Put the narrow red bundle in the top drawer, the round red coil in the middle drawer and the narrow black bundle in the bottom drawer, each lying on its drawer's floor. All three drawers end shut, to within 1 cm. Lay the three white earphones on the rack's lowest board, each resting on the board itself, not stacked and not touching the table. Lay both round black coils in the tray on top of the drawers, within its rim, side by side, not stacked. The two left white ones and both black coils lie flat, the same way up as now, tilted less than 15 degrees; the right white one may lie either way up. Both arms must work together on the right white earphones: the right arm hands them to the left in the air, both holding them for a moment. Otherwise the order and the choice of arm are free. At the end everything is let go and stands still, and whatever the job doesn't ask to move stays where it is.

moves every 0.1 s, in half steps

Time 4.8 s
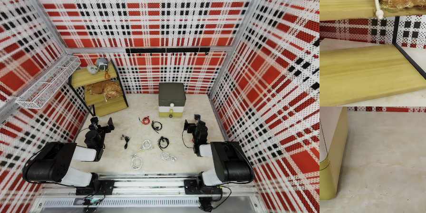C551 R559677356503528596600497498087 L401667352484508598599497517087

R494502488496494499474
R487504477492488500474
R476506454486476499487
R462506434482464500500
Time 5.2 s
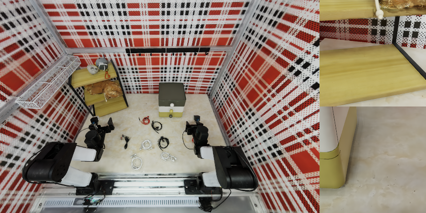C551 R557677352497532595600497504062 L401667352484508598599497517087

R456514422476456499500
R449526415468452495500
R444538410462448494500
R442548403461446491500
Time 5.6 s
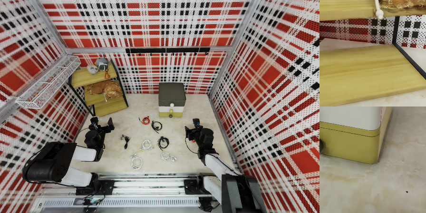C551 R551675341479540589597496525062 L401667352484508598599497517087

R445552398459446491500
R443548397459446491500
R443540397461446489500
R445528399466446488500
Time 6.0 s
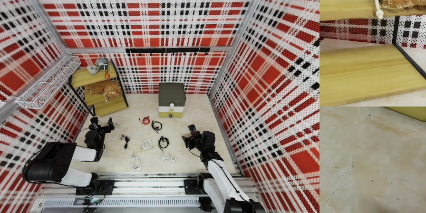C551 R544681327462556574588497548062 L401667352484508598599497517087

R446520402471446485500
R447518400471446485500
R447518398471446483500
R447516396473446484500
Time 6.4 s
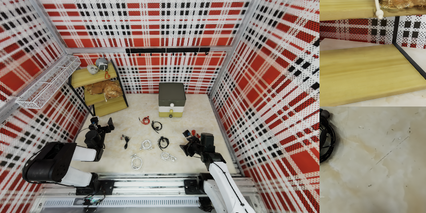C551 R537684314452569555574498567062 L401667352484508598599497517087

R451514399477448483500
R459510409479454483500
R470506426483464486500
R480502442487472487500
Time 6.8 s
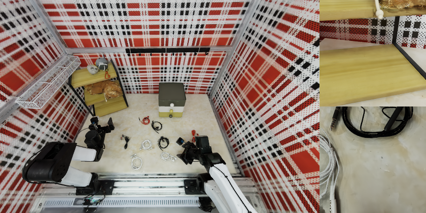C551 R531685302447576536556500583062 L401667352484508598599497517087

R486500452490476488500
R486498460494480488500
R489496467496484491500
R492494474497486493500
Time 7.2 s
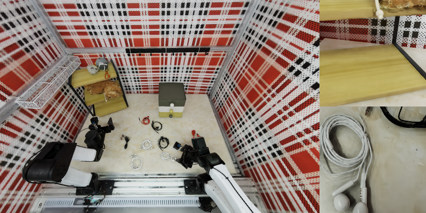C551 R528687296448581528547500588062 L401667352484508598599497517087

R496492483497492495500
R495492485497492495500
R491490484499490496500
R492492482499490496500
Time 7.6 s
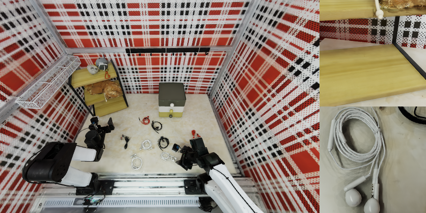C551 R527687293449582524543500590062 L401667352484508598599497517087

R493492484499492496500
R496490489
R497488495
R498488498
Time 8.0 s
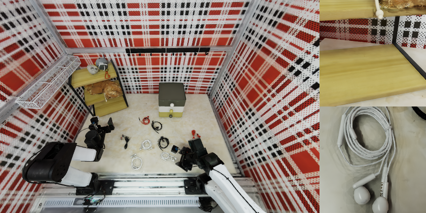C551 R527688292450583523540499591062 L401667352484508598599497517087

R498488498
R498488498
R498488498
R497490497
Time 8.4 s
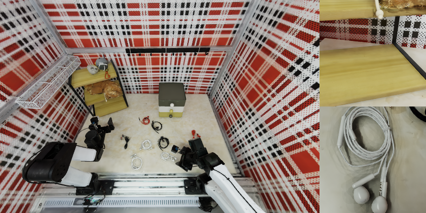C551 R527687292450583523541499591062 L401667352484508598599497517087

R498494498
hold
hold
hold
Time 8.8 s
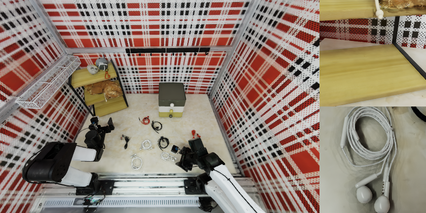C551 R527686292450583522540500591062 L401667352484508598599497517087

hold
hold
R488510506
R477520509
R468534515500504500500
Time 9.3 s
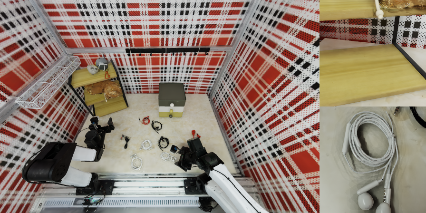C551 R525686292449583522539500592062 L401667352484508598599497517087

R467548517500506500500
R476546517500508498500
R483540519502508500500
R487532520506508501500
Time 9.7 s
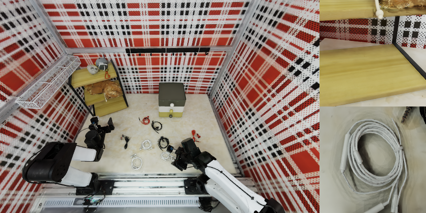C551 R521692293449584521541502591062 L401667352484508598599497517087

R493530515504506501500
R496528507
R497528505
R500530502
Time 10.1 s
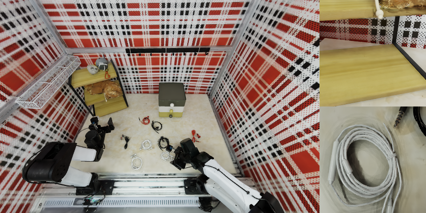C551 R520695295449583523543501590062 L401667352484508598599497517087

R500532500
R500532500
R500530500
R500524498
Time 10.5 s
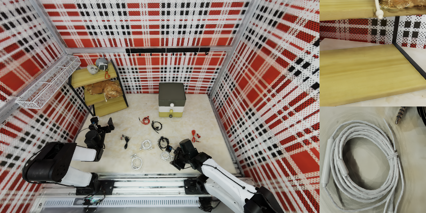C551 R519698295449583523543502590062 L401667352484508598599497517087

R500518498
R501514496
R503514497
R503516495
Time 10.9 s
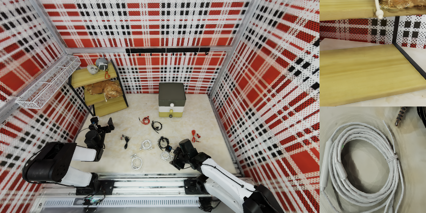C551 R519698296449583523543501590062 L401667352484508598599497517087

R506516493
R506514493
R503508497
hold
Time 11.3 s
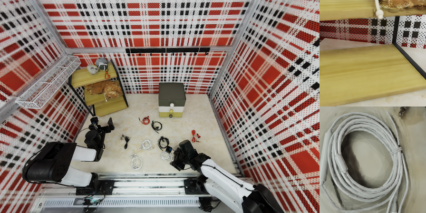C551 R520700295450583523543501590062 L401667352484508598599497517087

hold
hold
hold
R500500498500500500460
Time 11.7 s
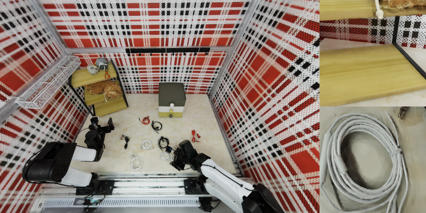C551 R519700295450583523543500590053 L401667352484508598599497517087

R500500498500500500460
R500502498500500500460
R500500498500500500469
R500500498500500500470
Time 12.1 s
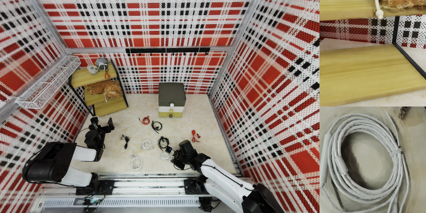C551 R519700295450583523543500590030 L401667352484508598599497517087

R500500498500500500470
R502490498
R502480500
R500480500
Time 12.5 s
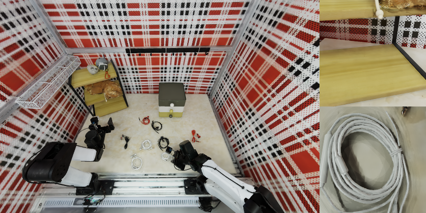C551 R520700294450584523543501590030 L401667352484508598599497517087

R499482504
R496482507
R493482511
R493482511
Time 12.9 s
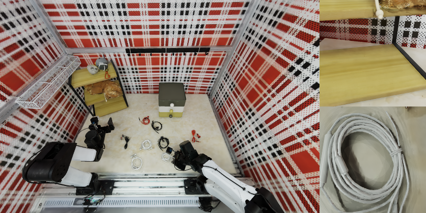C551 R520699293451584522543501590030 L401667352484508598599497517087

R493482511
R493484511
R496490507
R499496504
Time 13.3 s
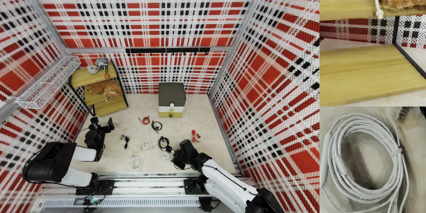C551 R520697295450583523543500590030 L401667352484508598599497517087

hold
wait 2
L510492494498508500493
L519486488498514500493
L536472475496528501500
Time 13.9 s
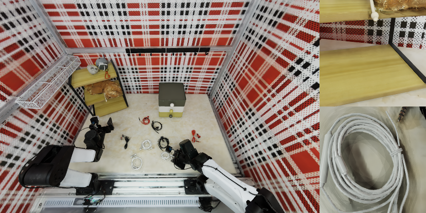C551 R520697295450583523543500590030 L402665351487508599599496513081

L551470464494540501500
L563480457489550502500
L572498455483554504500
L578520452476558505500
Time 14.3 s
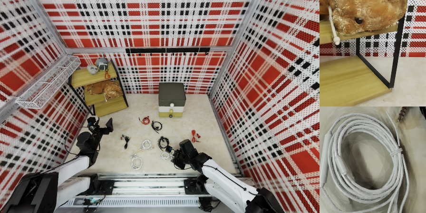C551 R520697295450583523543500590030 L410655345508506600600496492081

L581528450476560507500
L582532447478560507500
L584532445480560508500
R500492484 L584528443484560509500
